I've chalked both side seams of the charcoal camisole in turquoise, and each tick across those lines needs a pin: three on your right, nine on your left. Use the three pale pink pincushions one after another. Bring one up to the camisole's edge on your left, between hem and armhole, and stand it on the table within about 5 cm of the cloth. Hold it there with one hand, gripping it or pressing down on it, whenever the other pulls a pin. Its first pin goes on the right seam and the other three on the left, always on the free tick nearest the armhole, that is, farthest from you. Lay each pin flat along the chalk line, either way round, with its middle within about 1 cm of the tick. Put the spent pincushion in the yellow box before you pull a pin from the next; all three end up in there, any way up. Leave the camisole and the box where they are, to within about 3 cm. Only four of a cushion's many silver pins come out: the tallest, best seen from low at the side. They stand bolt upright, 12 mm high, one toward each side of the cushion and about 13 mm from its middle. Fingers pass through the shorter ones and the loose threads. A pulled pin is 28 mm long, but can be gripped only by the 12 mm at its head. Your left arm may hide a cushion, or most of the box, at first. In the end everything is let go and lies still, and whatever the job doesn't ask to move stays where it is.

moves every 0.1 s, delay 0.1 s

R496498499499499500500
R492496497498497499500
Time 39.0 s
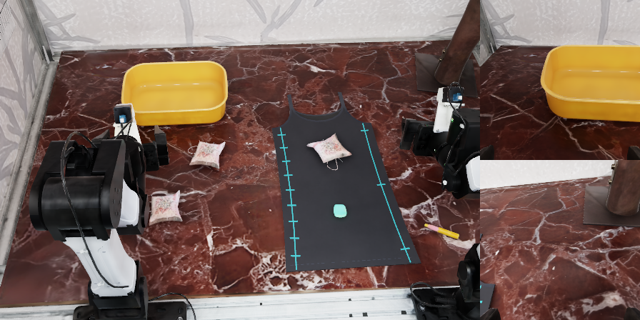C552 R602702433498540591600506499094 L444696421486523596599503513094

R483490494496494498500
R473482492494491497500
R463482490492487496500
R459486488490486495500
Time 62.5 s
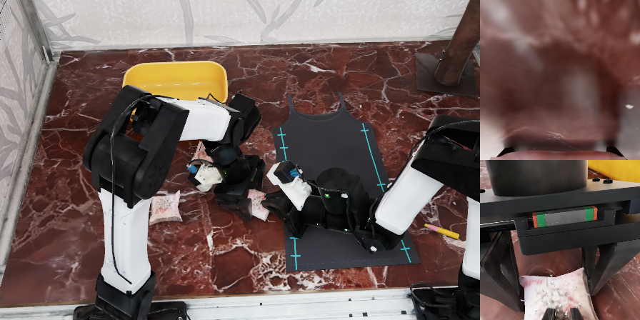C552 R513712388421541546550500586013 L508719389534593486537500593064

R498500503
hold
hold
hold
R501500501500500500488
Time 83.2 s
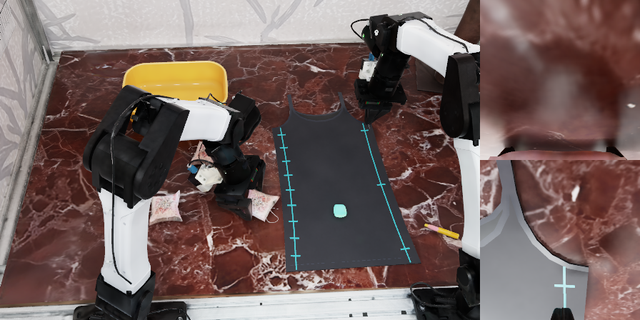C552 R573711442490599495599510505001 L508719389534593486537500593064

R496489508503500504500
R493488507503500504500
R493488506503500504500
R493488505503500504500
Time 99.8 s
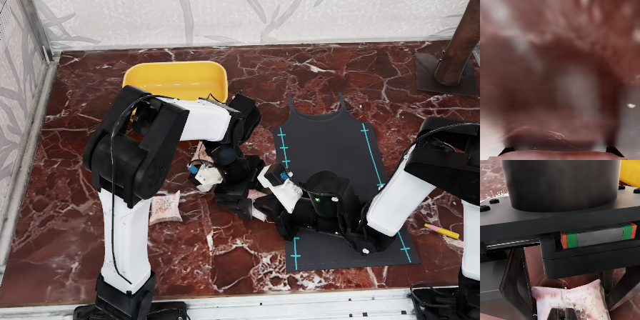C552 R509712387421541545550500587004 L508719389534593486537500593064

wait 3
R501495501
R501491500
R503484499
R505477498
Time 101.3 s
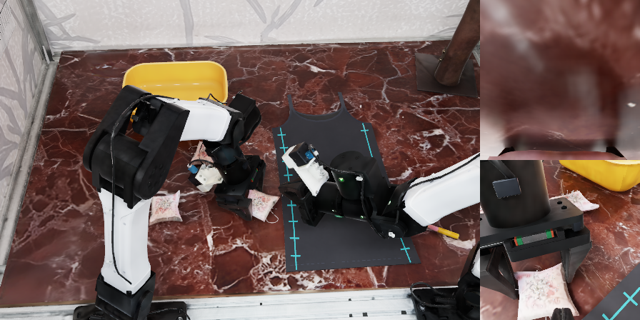C552 R521701391429549550559505580001 L508719389534593486537500593064

R508513533475513488500
R509519530474513487500
R511520528473514487500
R511519527473514487500
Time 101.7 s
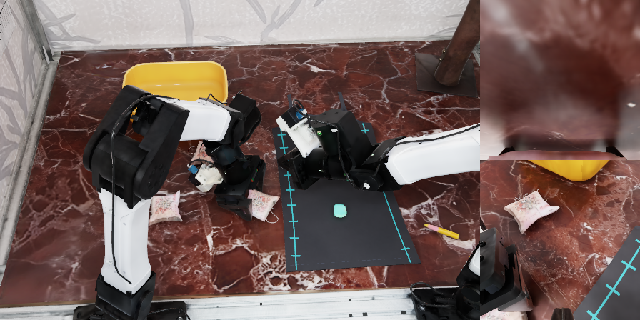C552 R521701406441564550572513568001 L508719389534593486537500593064

R511516527474514488500
R511514527474514488500
R511514522475514489500
R511514519476513489500
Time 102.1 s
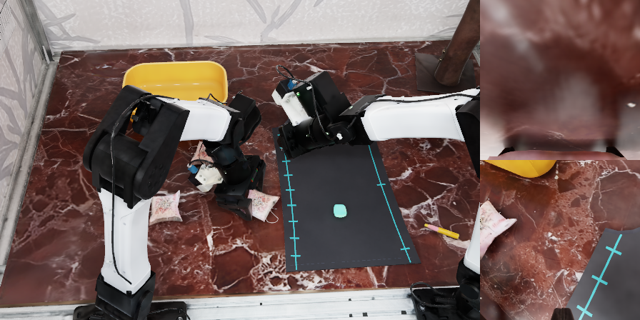C552 R522702421455579543583518553001 L508719389534593486537500593064

R512514514477512490500
R512512513478511490500
R512511510479511491500
R511510509481510491500
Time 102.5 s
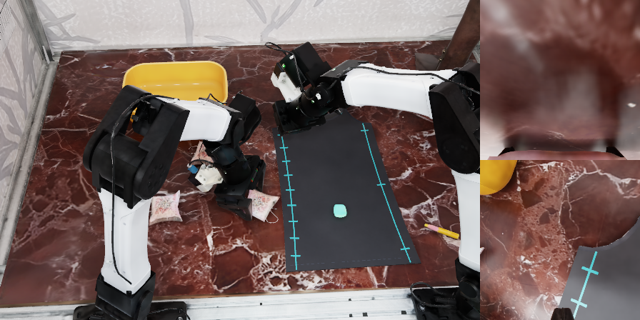C552 R522704432466588533590520539001 L508719389534593486537500593064

R510510506482510492500
R510510504482509492500
R509512502484508493500
R509514501485507493500
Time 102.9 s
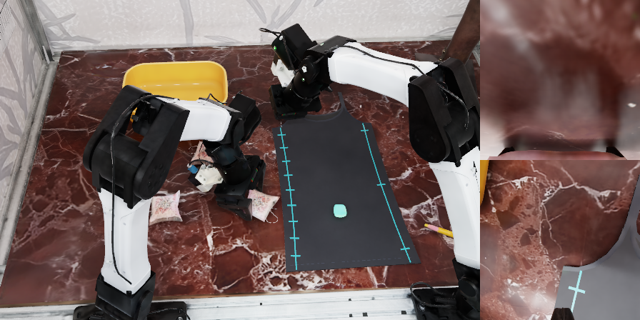C552 R523704440474593525594519529001 L508719389534593486537500593064

R508519497487505494500
R505521494490504495500
R505520491492503497500
R502515493494502498500
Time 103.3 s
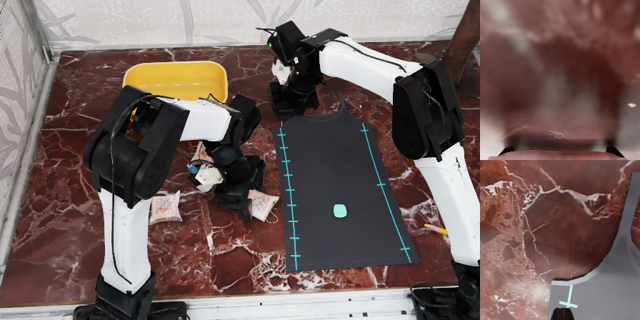C552 R523708443478596519596517524001 L508719389534593486537500593064

R501510495496501499500
R501511495496501499500
R501512495496501499500
R501512495497501499500
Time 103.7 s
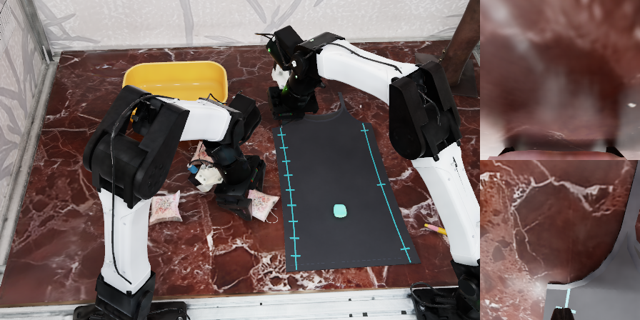C552 R524712442480597517596516523001 L508719389534593486537500593064

R501513496497501500500
R501511495
R502511494497501499500
R503511493496501499500
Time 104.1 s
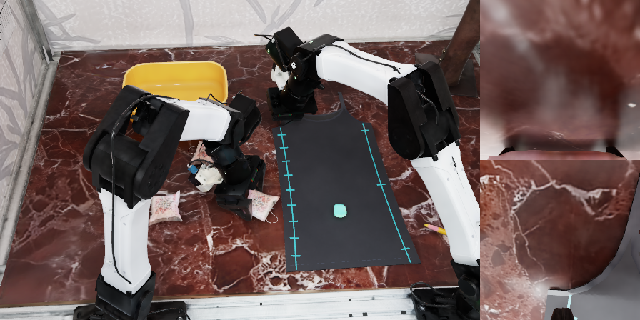C552 R523713443479596518596517523001 L508719389534593486537500593064

R503510493496501499500
R503510492496501498500
R504510492496501498500
R504509493496501498500
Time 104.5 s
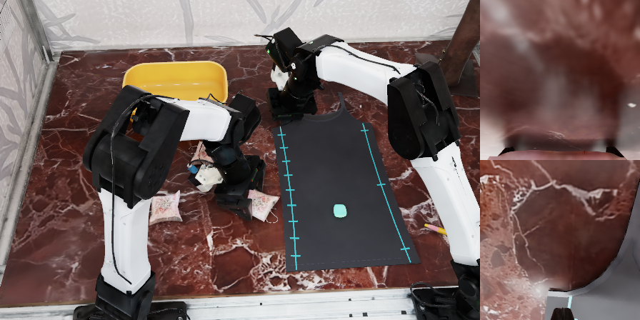C552 R523713443479596517596517523001 L508719389534593486537500593064

R503507494497501499500
R501503496
R501501497
hold
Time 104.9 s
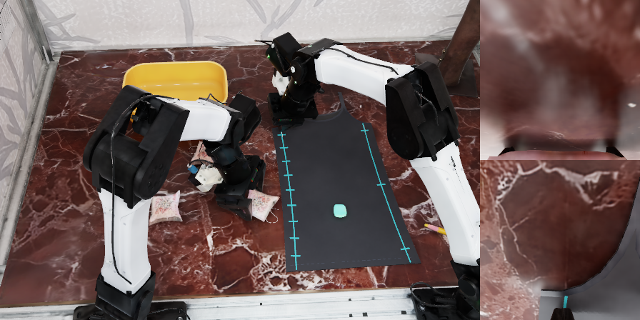C552 R524716441481597515596516521001 L508719389534593486537500593064

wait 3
R500498500
R500498500
R500498500
R499497501
R499497501
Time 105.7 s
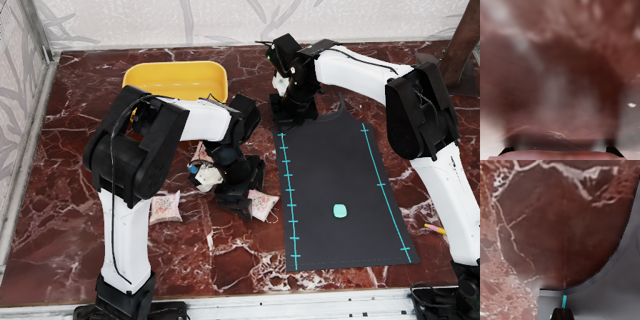C552 R524716441481597514596516521001 L508719389534593486537500593064

R499497501
R499497502501500500514
R499497501501500500512
R499497502501500500508
R500497502
R500497502
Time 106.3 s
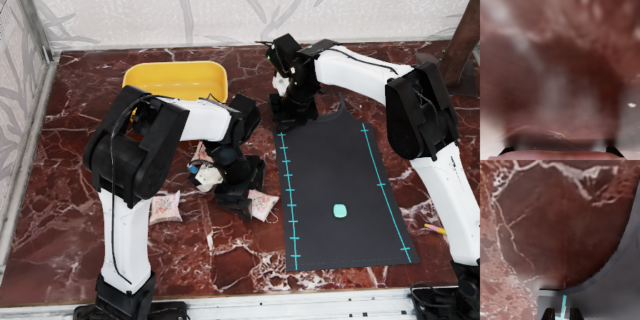C552 R524716441481597514596516521013 L508719389534593486537500593064

R499497502
R500489500
R501481498
R501476495503499502500
R501472491505497503500
R501471487508495505500
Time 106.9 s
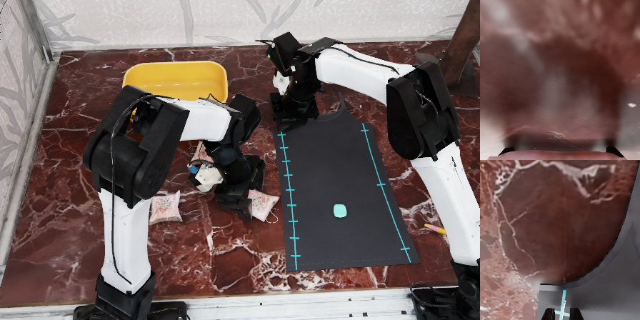C552 R525714440481597514597516521013 L508719389534593486537500593064

R498472485510493506500
R493476484512491507500
R489479484514490507500
R488482483515489508500
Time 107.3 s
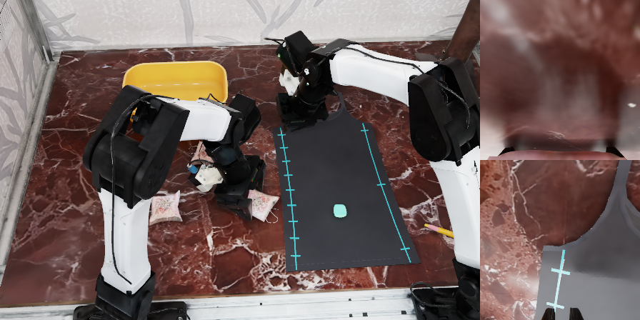C552 R527708434477596519595518525013 L508719389534593486537500593064

R489482483517488508500
R489482482518488509500
R487481481519487510500
R486482478521486511500
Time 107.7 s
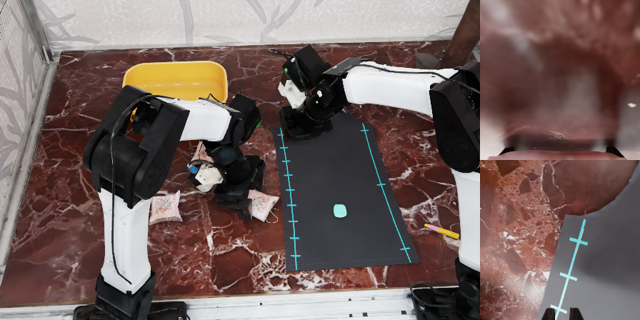C552 R527707426471592524592520535013 L508719389534593486537500593064

R486483476522486512500
R486485473524485513500
R485484472525485514500
R484484472527484514500
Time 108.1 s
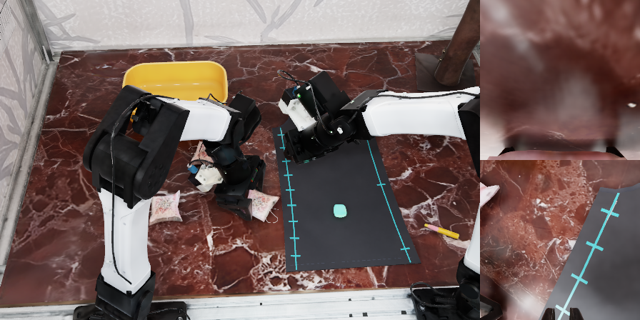C552 R526706412458584534583520552013 L508719389534593486537500593064

R483484472527484515500
R483485472528484516500
R484486472528485516500
R484488475527486516500
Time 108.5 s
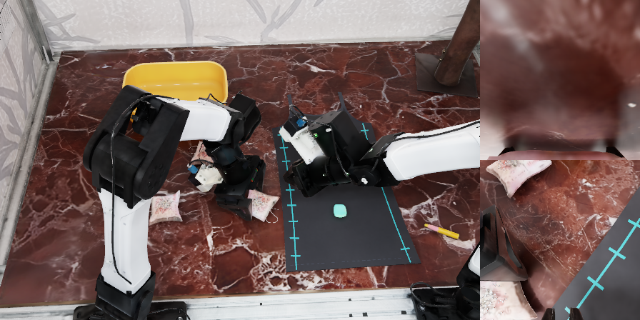C552 R525708399445573540571517568013 L508719389534593486537500593064

R484486480525487516500
R485484486523489515500
R486483489520491514500
R488487491517493512500
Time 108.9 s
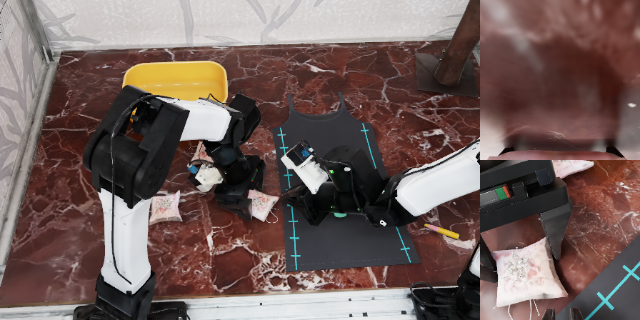C552 R524710390432560543560510579013 L508719389534593486537500593064

R491492491514494509500
R494494492512495508500
R495493493511496507500
R495493494509497506500
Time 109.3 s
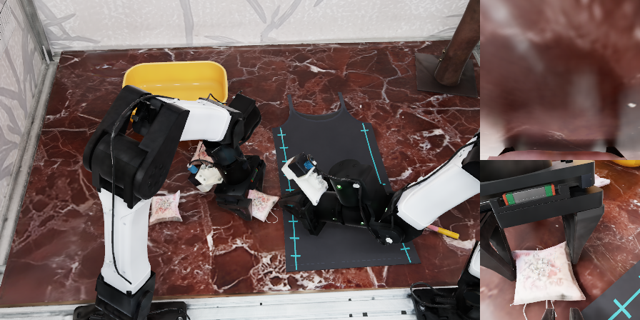C552 R522710387426551545555506584013 L508719389534593486537500593064

R496495494509497505500
R497496493508497505500
R499499493507497504500
R499497495506498504500
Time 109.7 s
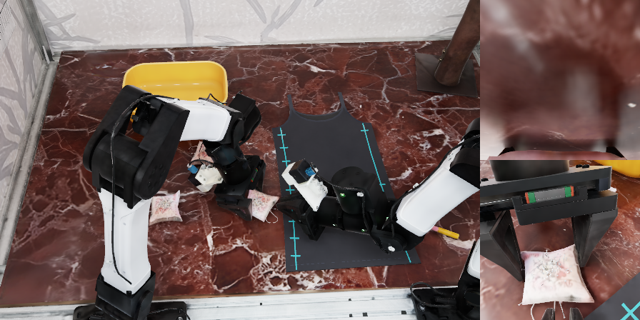C552 R521710385423546545552503585013 L508719389534593486537500593064

R498495497505499504500
R499494498505499503500
R500496498504499502500
R501498497503499501500
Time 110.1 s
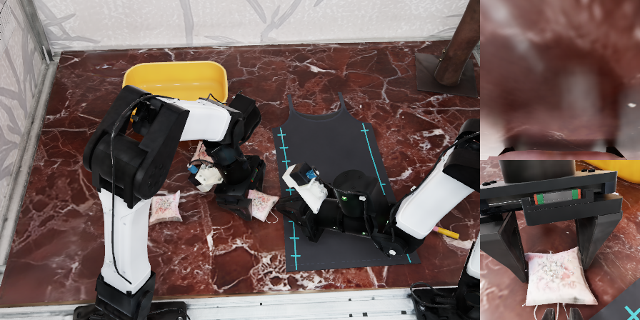C552 R520709384422543545551502586013 L508719389534593486537500593064

R501499497503499501500
R500499498
hold
hold
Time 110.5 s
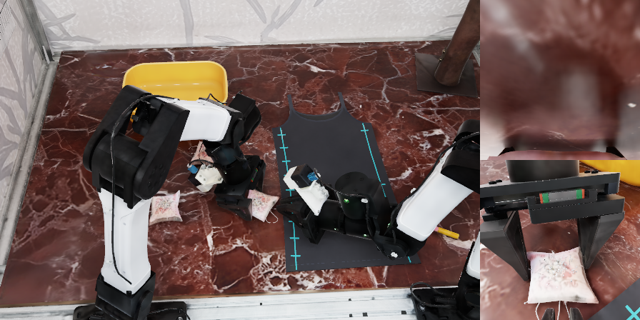C552 R521709384421542545550501586013 L508719389534593486537500593064

hold
hold
hold
R501502499
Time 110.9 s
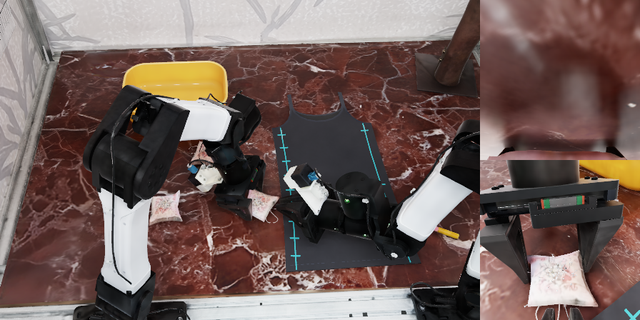C552 R520709384421541546550500586013 L508719389534593486537500593064

R501502499
hold
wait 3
R495501505
R489502511
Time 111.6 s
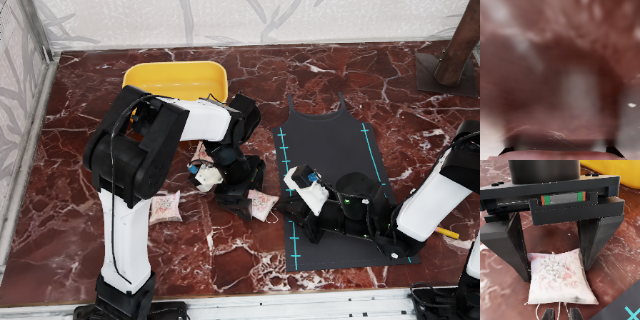C552 R521709384421541546550500586013 L508719389534593486537500593064

R483501516
R479497520
R482497518
R489499514
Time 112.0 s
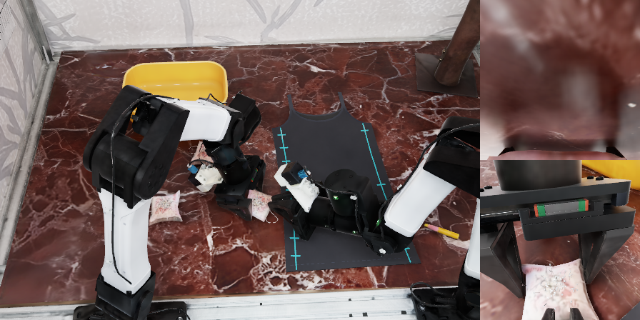C552 R516710387421541546551500586013 L508719389534593486537500593064

R491501510
R491501508
R489501508
R491501507
